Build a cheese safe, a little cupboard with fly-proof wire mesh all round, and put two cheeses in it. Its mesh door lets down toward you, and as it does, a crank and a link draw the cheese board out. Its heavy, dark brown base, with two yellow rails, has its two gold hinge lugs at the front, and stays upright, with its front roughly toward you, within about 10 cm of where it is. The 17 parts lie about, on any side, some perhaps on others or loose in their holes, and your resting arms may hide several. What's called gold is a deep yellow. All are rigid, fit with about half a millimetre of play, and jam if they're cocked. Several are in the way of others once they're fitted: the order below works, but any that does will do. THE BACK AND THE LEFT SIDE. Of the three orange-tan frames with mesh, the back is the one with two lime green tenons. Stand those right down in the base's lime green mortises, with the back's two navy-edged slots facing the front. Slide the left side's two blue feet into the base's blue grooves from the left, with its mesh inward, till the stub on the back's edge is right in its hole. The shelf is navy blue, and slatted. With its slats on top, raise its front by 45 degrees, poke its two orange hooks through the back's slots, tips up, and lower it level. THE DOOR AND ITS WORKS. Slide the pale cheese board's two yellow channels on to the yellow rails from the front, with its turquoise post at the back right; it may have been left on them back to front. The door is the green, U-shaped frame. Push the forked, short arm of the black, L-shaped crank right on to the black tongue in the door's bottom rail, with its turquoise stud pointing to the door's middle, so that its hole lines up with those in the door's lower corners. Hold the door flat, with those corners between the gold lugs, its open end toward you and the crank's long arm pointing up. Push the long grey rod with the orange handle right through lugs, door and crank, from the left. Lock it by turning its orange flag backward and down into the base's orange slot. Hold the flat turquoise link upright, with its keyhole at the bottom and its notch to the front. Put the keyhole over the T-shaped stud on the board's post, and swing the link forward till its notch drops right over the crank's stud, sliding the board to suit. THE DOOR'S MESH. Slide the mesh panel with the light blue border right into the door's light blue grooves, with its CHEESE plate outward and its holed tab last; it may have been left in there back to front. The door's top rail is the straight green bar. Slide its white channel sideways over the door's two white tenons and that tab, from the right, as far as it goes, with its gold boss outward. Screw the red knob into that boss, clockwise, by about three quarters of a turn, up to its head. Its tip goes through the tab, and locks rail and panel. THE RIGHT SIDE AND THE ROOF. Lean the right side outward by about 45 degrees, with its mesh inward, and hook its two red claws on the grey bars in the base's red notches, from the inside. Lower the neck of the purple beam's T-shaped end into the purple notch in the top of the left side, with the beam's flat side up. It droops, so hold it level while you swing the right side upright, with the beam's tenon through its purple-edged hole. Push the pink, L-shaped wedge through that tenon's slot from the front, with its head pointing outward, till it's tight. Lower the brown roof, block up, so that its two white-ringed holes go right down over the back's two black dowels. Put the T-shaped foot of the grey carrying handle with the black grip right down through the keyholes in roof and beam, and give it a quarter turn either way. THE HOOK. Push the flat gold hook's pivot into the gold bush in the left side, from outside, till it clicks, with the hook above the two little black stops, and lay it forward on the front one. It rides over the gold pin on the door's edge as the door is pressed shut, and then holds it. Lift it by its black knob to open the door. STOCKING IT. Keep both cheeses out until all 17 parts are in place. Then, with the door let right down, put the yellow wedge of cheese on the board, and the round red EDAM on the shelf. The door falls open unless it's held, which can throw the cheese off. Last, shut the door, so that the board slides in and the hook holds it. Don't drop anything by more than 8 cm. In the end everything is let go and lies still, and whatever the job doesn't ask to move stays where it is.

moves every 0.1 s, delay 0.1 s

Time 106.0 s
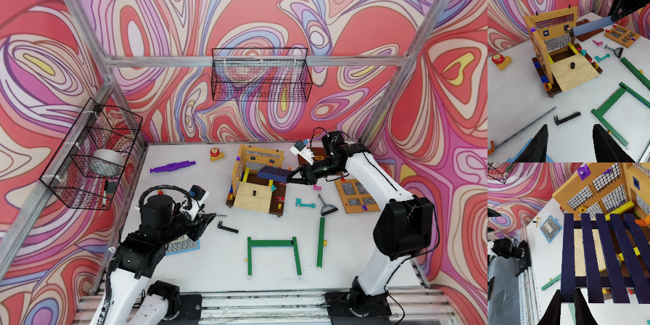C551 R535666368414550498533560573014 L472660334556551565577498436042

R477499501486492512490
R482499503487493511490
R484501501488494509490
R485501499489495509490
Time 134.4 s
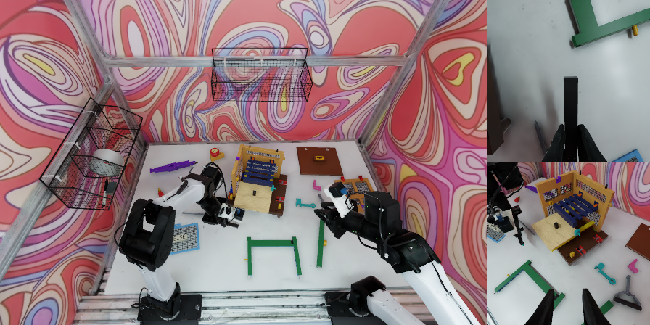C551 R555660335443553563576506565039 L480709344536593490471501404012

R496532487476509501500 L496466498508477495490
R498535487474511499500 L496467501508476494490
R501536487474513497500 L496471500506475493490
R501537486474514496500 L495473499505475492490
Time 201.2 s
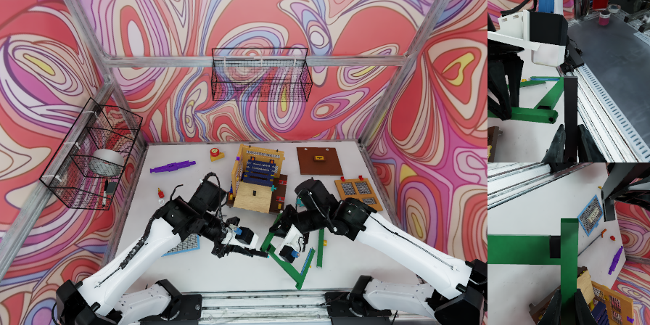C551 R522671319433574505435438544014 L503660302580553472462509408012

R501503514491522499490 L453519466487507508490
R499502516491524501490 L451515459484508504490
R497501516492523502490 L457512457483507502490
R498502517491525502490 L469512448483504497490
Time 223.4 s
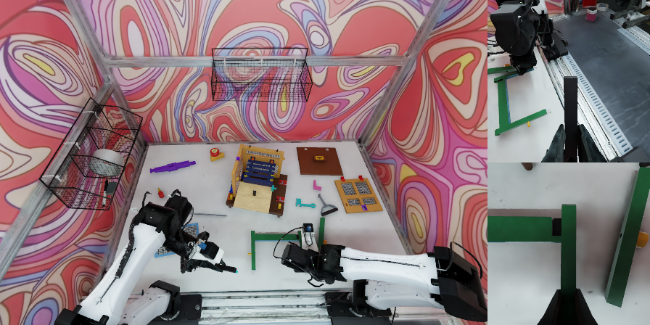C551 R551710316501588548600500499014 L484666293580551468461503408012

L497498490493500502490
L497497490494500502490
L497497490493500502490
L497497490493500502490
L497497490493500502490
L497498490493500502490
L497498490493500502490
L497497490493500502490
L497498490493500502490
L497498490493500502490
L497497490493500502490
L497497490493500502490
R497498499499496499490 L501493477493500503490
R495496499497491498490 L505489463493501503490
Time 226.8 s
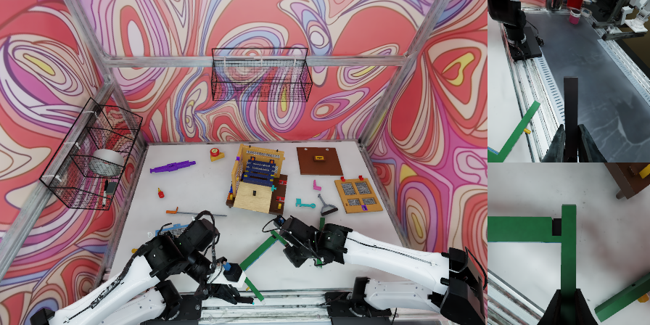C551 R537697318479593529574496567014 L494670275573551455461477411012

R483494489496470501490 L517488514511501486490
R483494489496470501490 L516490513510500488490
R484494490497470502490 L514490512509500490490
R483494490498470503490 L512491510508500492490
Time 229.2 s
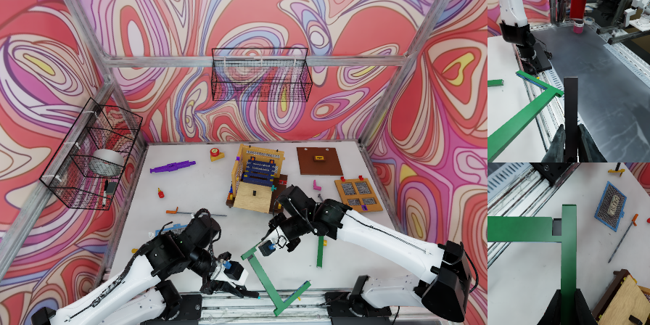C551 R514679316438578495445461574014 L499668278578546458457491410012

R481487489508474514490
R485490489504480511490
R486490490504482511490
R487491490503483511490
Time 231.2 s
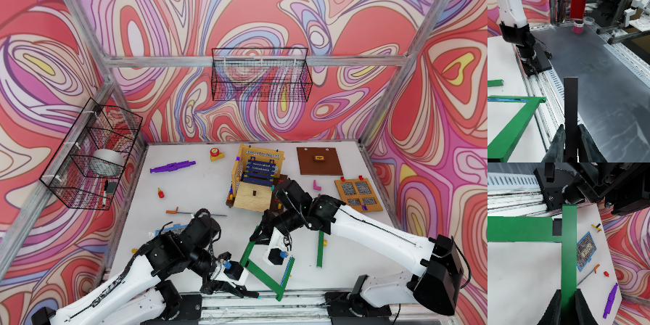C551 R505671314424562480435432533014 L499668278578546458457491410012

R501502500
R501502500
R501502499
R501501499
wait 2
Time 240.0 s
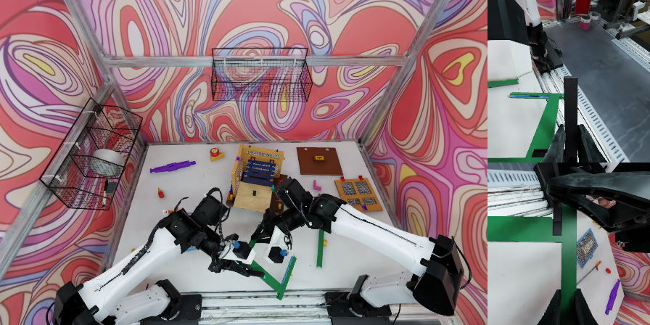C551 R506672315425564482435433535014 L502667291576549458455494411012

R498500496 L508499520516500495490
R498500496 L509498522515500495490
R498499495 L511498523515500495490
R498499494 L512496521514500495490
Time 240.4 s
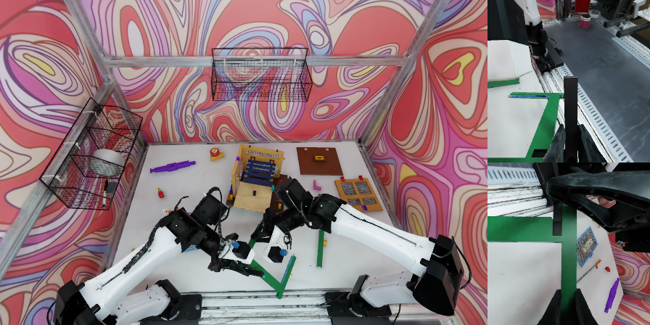C551 R506672316425564483435433535014 L502668291576550458454495411011

R498499493498497501490 L514495519514500495490
R498499492498497501490 L514496518513500495490
R497500492498497501490 L514497518514500494490
R497500492498497501490 L513498520514499494490
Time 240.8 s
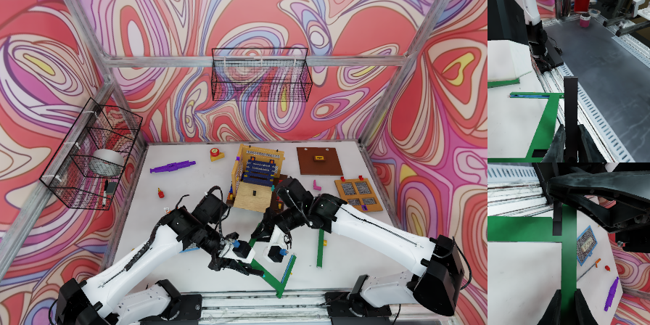C551 R506672317425564484435433535014 L502667292576550458454495411011

R497500492498497501490 L512499521514498494490
R497500492498497501490 L511499521514498494490
R497500492498497501490 L510500521514499494490
R497500492498497501490 L509499521514499494490
R497500492498497501490 L509498521514499494490
R497500491498497501490 L509497520513499495490
R498500491497496501490 L509496520513499495490
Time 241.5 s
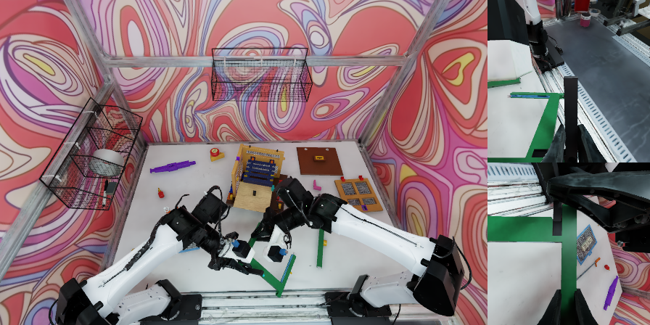C551 R506672317425564485435432535014 L502668292576550458454496411011

R498500490497496501490 L510495519513499495490
R498500490497496501490 L511494517513499495490
R498500490497496501490 L512494517513499495490
R498500490497496501490 L513493516513499495490
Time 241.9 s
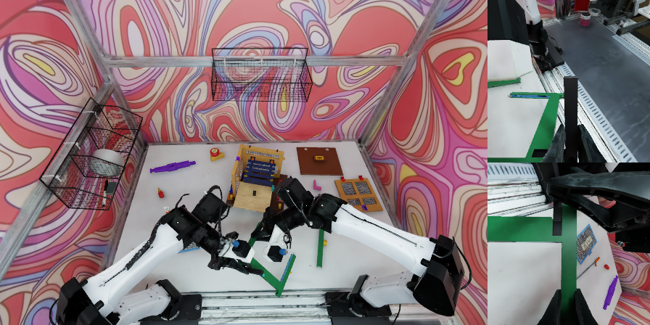C551 R506672317425564485435432535014 L502668292576550458454496412011

R498500490497496501490 L514494516512499494490
R498500490497496501490 L514495517512499494490
R498500490497496501490 L513495519512498494490
R498500490497496501490 L511496520513498494490
R498500490497496501490 L510497516511499495490
R498500490497496501490 L509497512509500496490
R498500490497496501490 L508497509507500496490
R498500490497496501490 L507498506506500497490
R498500490497496501490 L506498503504501497490
R498500490497496501490 L505498501503501498490
R498500490497496501490 L505498503503500498490
R498500490497496501490 L505499503503500498490
R498500490497496501490 L505499503503500498490
R498500490497496501490 L505498503503501498490
R498500490497496501490 L505499503503501498490
R498500490497496501490 L505499503503500498490
R498500490497496501490 L505499503503500498490
R498500490497496501490 L505499503503500498490
R498500490497496501490 L506498508506500497490
R498500490497496501490 L507498513508499496490
R498500491497496501490 L508497516511499495490
R498500491497496501490 L510497519513500494490
R498500491497496501490 L511496522516500493490
R498500491497496501490 L512495526518499492490
R498500490497496501490 L514495528518499491490
R498500490497496501490 L515495531517499492490
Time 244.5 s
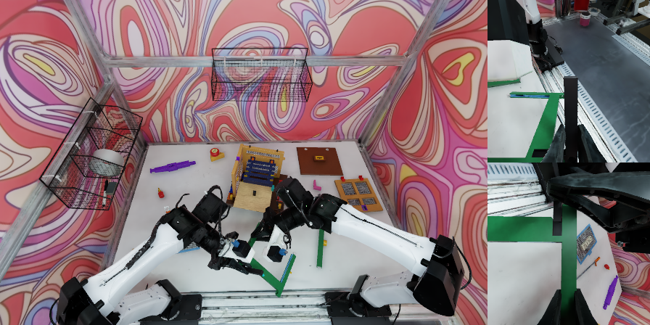C551 R506672317425564486435432535014 L502668292575550458453496412011

R498499490497496501490 L517493529517500492490
R498499489496496502490 L518491526517500492490
R497499487496495502490 L518492524517499491490
R496499486496495502490 L518494524517499491490
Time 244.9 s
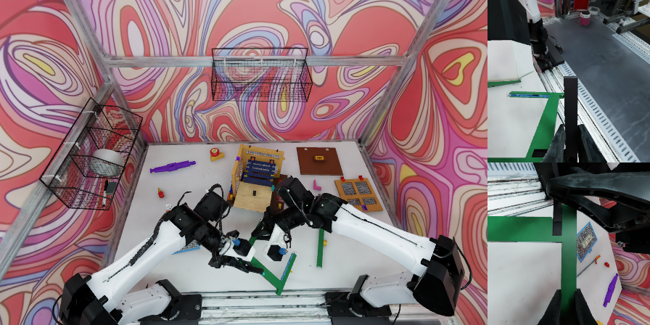C551 R507672318425565487435432535014 L502668293575551457453496412011

R496499486496495502490 L517495525517499491490
R496499486496495502490 L516496526517498491490
R496499487496495502490 L515496527517498491490
R496499487496495502490 L513497527517498491490
R496499486496495502490 L512496527517499491490
R496499486496495502490 L511495528517499491490
R496499485496495502490 L512494527517499491490
R497499484495494502490 L512492526516499492490
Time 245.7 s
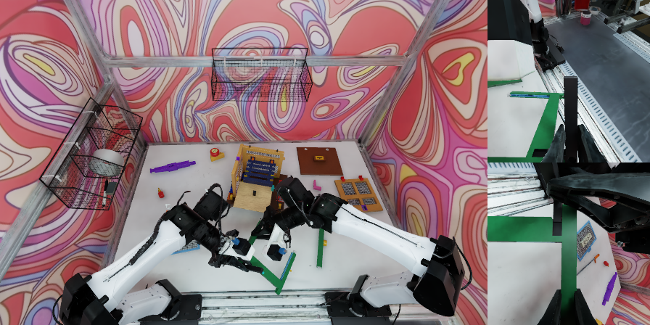C551 R507672319425565488436432534014 L502668294575551458453497412011

R497499484494494502490 L513490523516499492490
R497499484494494502490 L514489521516500492490
R497499484494494502490 L515489520516500492490
R497499483494494501490 L516489520516500492490
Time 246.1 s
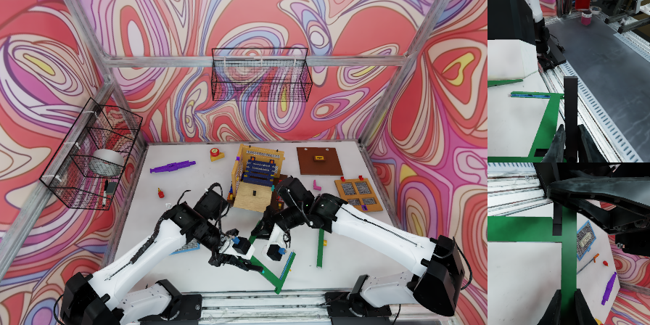C551 R506672319425565488436431534014 L502668295575551458453497412011

R498500483494494501490 L517490519516500491490
R498499483494494501490 L518491519516500491490
R497499483494494501490 L516492521516499491490
R497499484494494502490 L514492524516498491490
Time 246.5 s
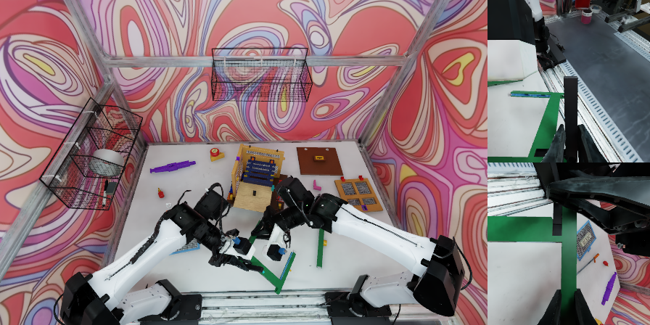C551 R506672319425565488436432534014 L502668294575552458453497412011

R497499484495494502490 L512493519513499492490
R497499484495494502490 L511494513511500493490
R497499484495494502490 L510494510509501493490
R497499484495494502490 L510494510509501493490
R497499484495494502490 L509494507507501494490
R497499484495494502490 L508495504505501495490
R497499484495494502490 L506495502503501495490
R497499484495494502490 L505496500502501496490
R497499485495494502490 L505496501502501496490
R497499485495494502490 L506497501503501496490
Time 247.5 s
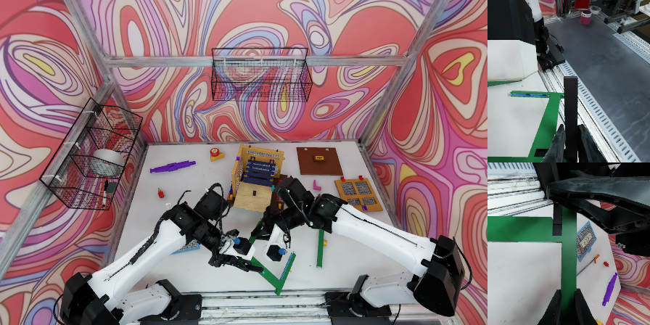C551 R506672318425565487436432535014 L502668294575551458453495412011

R498499486496494502490 L506497502503501496490
R498499487496494502490 L506497503503501496490
R498500487496494501490 L506498503504501496490
R498500487496494502490 L506498503504501496490
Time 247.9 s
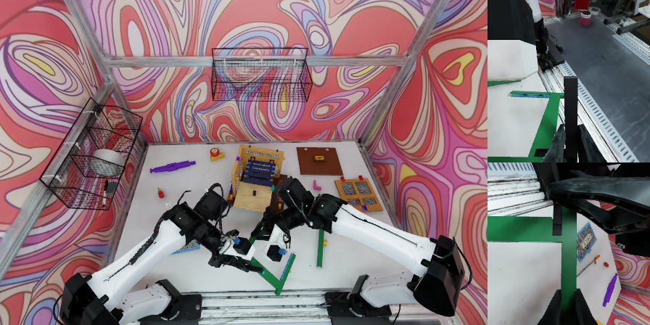C551 R506672318425564487436432535014 L502668294575551457453494412011

R498500487496495502490 L506498503504501496490
R498500487496495501490 L506498503504501496490
R498500487496495501490 L506498503504501496490
R498499487496494501490 L506498503504501496490
R498499487496494501490 L506498503504501496490
R498499487496495501490 L507497510508501494490
R498499487496495501490 L508496516511501492490
R498499487496495501490 L510495520515501490490
R498499487496494501490 L511495524518502489490
R498499487496494501490 L513495526517501489490
R498500487496494501490 L515494528516501490490
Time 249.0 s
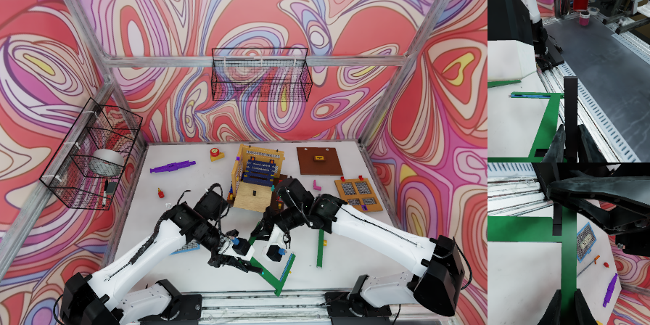C551 R506672318425564487436432535014 L502668294575550457452498412012

R499500487496495501490 L515493524515500491490
R500500489496496501490 L515492518514500493490
R499500489495496501490 L514493518514500492490
R499500489495496501490 L515495518514500492490
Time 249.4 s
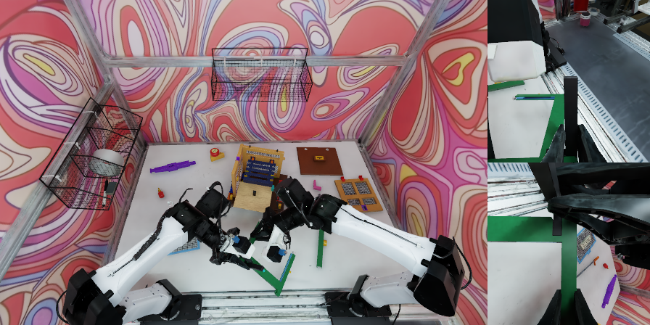C551 R506672317425564486435432534014 L503668295576550457451499413012

R499500489496496501490 L513496520514499492490
R499499489496496501490 L512498521514499492490
R499500489496496501490 L511498521514499492490
R499499489496496501490 L509498522514499492490
R499499489496495501490 L508497523514499492490
R499499489496495501490 L507496523514499492490
R499500488495495501490 L507495522513499493490
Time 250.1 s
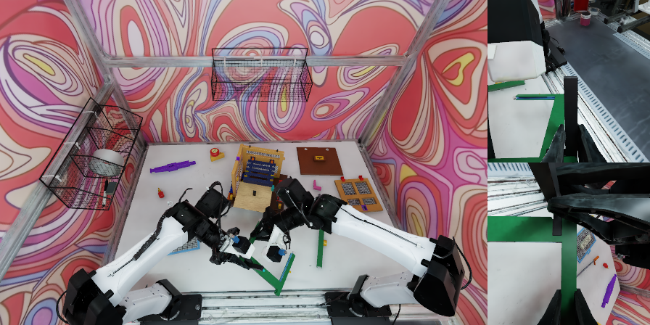C551 R506672318424564487436431534014 L503668296576549457451500413011

R500500488495495501490 L507493522514499493490
R500501487494495500490 L509492520514499494490
R500501487494495500490 L511491518514500494490
R501501487494495500490 L513491518513500494490
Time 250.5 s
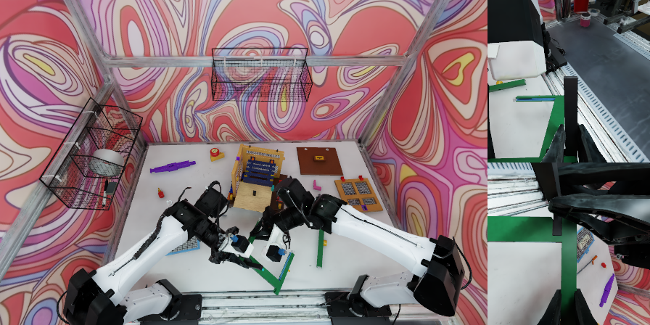C551 R505671318424564488436430533014 L502668296576549457451500413011

R501501486494495500490 L514491517513500493490
R501502486494495500490 L515492516513499493490
R501501487494495500490 L516493516513499492490
R500501487494495500490 L514494518513499492490
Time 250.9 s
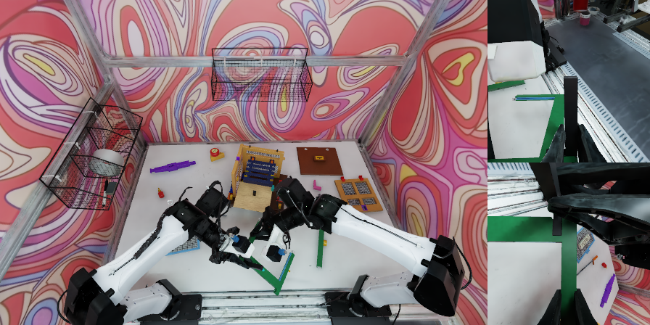C551 R506672318424564487436431534014 L502668296575550457451500413011

R500501487495495500490 L511495521513498492490
R499501488495495501490 L509496516510499493490
R499501488495495501490 L508496511508500494490
R499501488495495501490 L507496508507500494490
R499501488495495500490 L507496508506500494490
R499501488495495500490 L505497505504500495490
R499501488495495500490 L504497502503501496490
R499501488495495501490 L503498500501501497490
R499501488495495501490 L502498497499501497490
R499500488496495501490 L502498498
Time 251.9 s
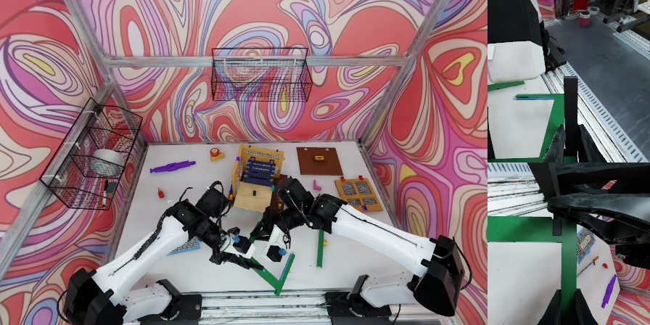C551 R506672317424564486436432535014 L503668295575550457451499413011

R500501489496496500490 L502499499
R500501491497496500490 L502500500
R500501492498496500490 L503501501
R499500493499497501490 L503501502503500498490
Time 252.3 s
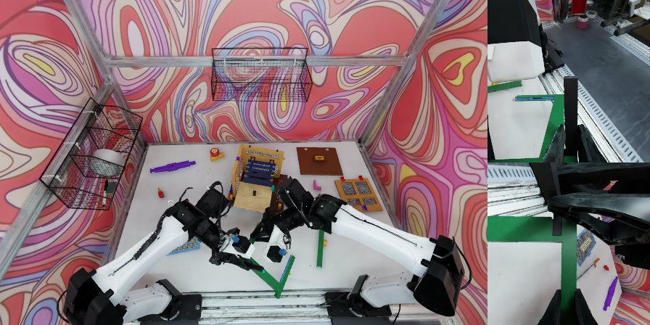C551 R506671316424563484436432536014 L503667294575548455450497413011

R499500494499497501490 L503501502503500498490
R500500494499497501490 L503501502503500498490
R500501494499497500490 L503502503503500498490
R500501494499497500490 L503502503503500498490
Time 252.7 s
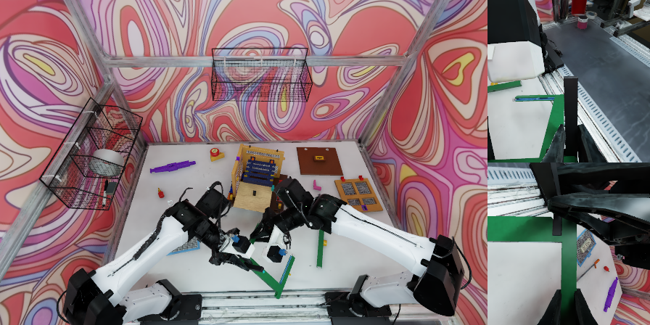C551 R506671316424563484436432536014 L503667294575548455450496413011

R500501495 L503502503503500498490
R500501495 L501501502502500499490
R500501495 L500500501500499500490
R500500495 L500500501500499500526
R500500496 L500500501500500500526
R501501498 L500501502501500500520
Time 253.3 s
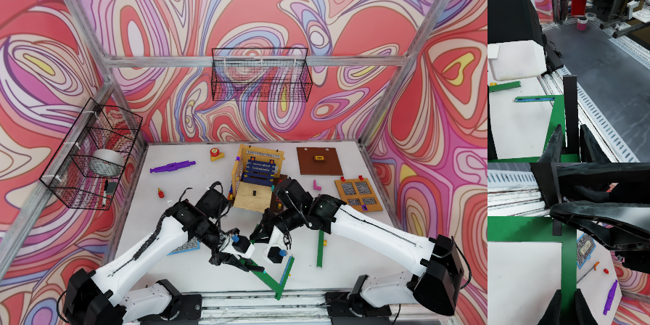C551 R505671313425562479435432534014 L503666294576547455450496413026

R503501512502505499490 L499503501
R503501518504508499490 L498505499
R502501518504508499490 L498506498498499503500
R501501515504507499490 L490500503499499503500
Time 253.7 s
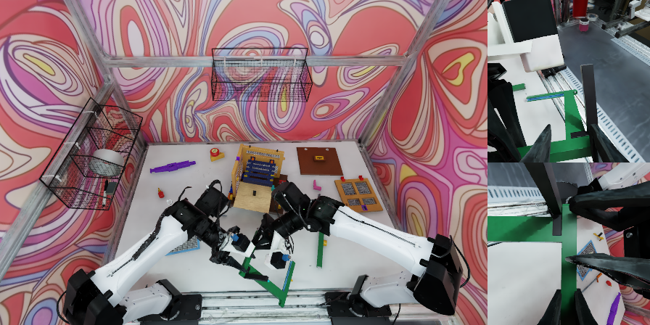C551 R505672310426562474433433532014 L503665295577547456450500413036

R500499512503505499490 L483496507
R499498508502504500490 L479492509500500502500
R499498505 L484494502
R499497502 L485496496500503501500
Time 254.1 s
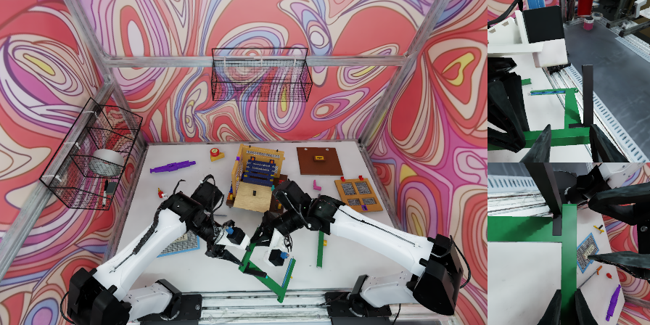C551 R506672313425563479434433534014 L500663300578548459453500412036

R500497501 L486496495500503501500
R500498499 L487495498
R500498499 L489495498500502501500
R500498499 L489496497
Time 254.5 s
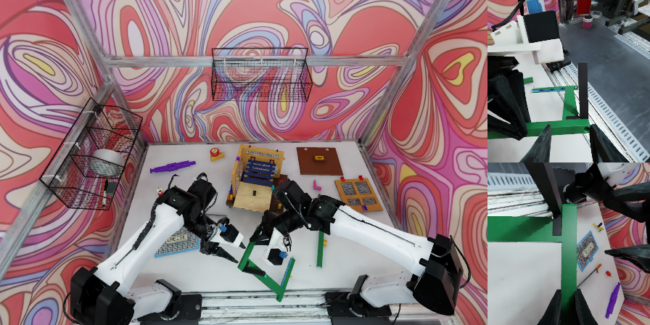C551 R505672314425563480434433534014 L496662301578548459452503412036

R500498499 L489497497499502501500
R500498499 L489497498499501501500
R500498499 L490498496
R500498499 L493498495
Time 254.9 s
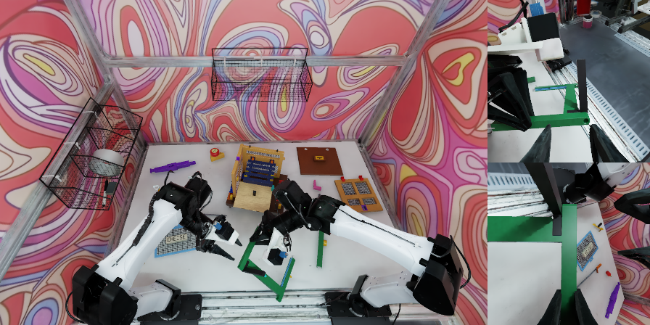C551 R505672314425563481435433534014 L493660302578548460452506412036

L495499494498502502500
L496500494498502503500
L497501495498501503500
L497501495497501503500
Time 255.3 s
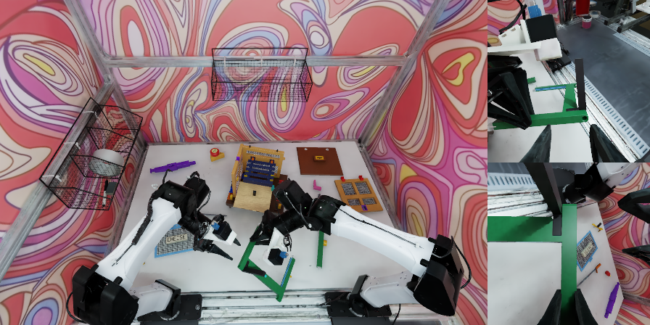C551 R505672314425563481435432534014 L493660302578548460451507413036

L497502495497500503500
L497502495498500503500
L498502497
L498502498
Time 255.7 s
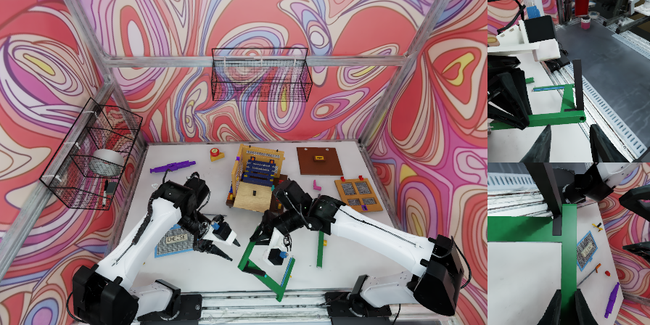C551 R505672314425563481435432534014 L493660301578548459451505413036

L498502498
L499501499
hold
hold
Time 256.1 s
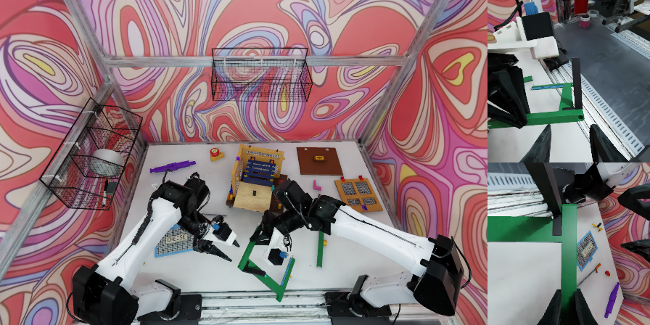C551 R505672314425563481435432534014 L492660301577549459451504413036

hold
hold
hold
hold
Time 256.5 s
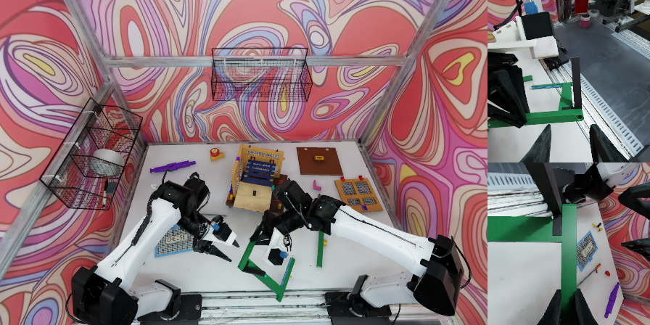C551 R505672314425563481435432534014 L492660301577549459451503413036

hold
R501502500498504500490 L498508513501499504489
R501504500496509501490 L495516526502497508490
R502506500494513501490 L494522536502496512494
R502508503493516500490 L492525542504495513500
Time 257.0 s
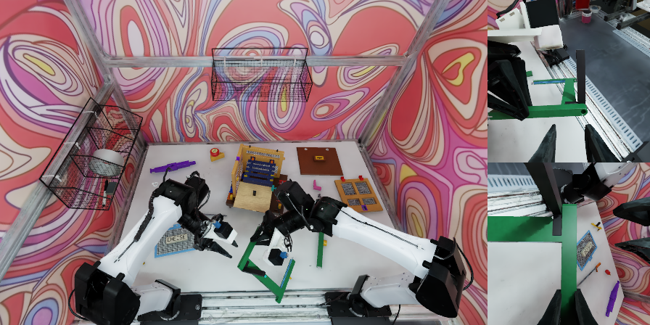C551 R506672313423561482437433540014 L491663306575553460453500412026

R500508506494518500490 L491526543505495514500
R499509508494519500490 L489525542505495514500
R500509509494520500490 L487526542505495514500
R500508510494520500490 L486527542504494514500
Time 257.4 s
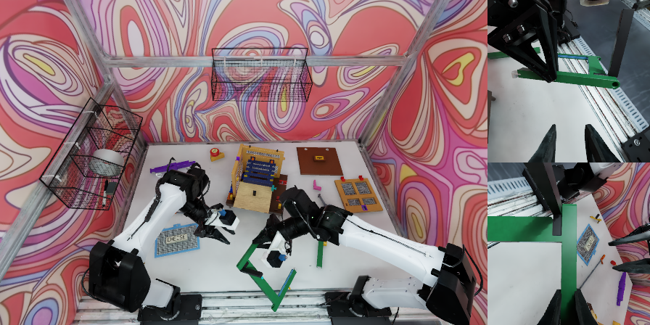C551 R507674313421560488443436551014 L489670316569563465458496409026

R499507511495520501490 L485527541504494514500
R499507511495520501490 L483527541504494514500
R500506512495521501490 L482528541504494514500
R500506512495521501490 L481528540504494514500
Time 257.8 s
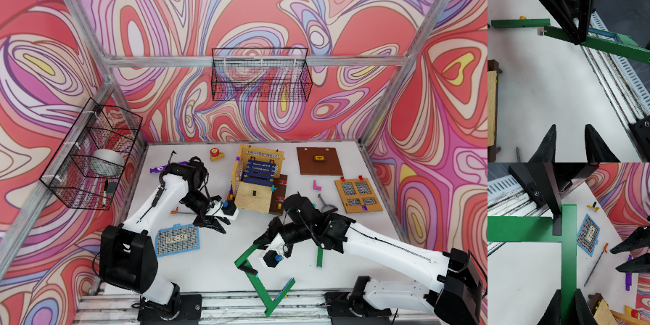C551 R508677313420560496452440564014 L484677327562573471464493407026

R500505513495521501490 L480528540504494514500
R500505513495521502490 L478528540503494514500
R500505513496521502490 L477528539503494514500
R500505513496522502490 L476528539503494514500
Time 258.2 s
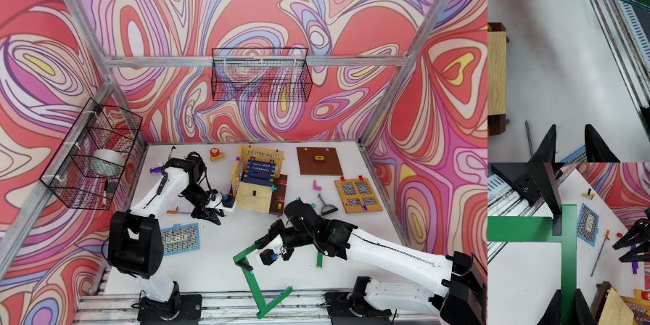C551 R509679314421561505463445575014 L478685338553581476471490405026

R500504513496522502490 L475529537503494514500
R500503514496522503490 L474528536503494514500
R501502515496523503490 L472529536503494514500
R501502515496523503490 L471529536503494514500
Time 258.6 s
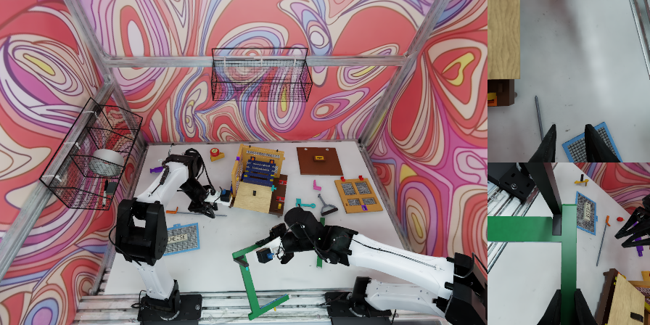C551 R510682314423562514477452584014 L470694349542588480480488403026

R501501515497522504490 L471528535502494514500
R501501515497522504490 L469529533502493514500
R502501515497523504490 L468529532502493514500
R501500515497523504490 L468529530502493514500
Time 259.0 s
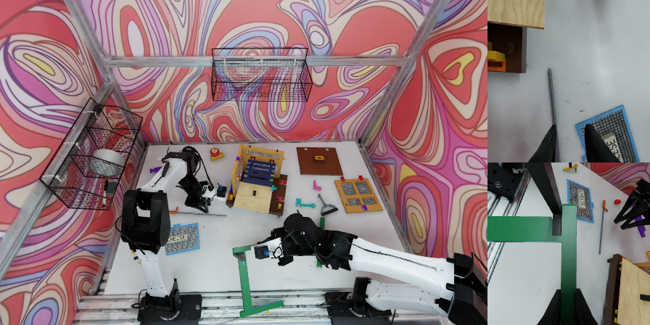C551 R511684315426564522489457590014 L463701357533593483487487402026

R502501515497525505490 L477521523502496511500
R503502516496528505490 L486514515502498507500
R504503516495530505490 L493507509501499504500
R504502518495531505490 L496505507
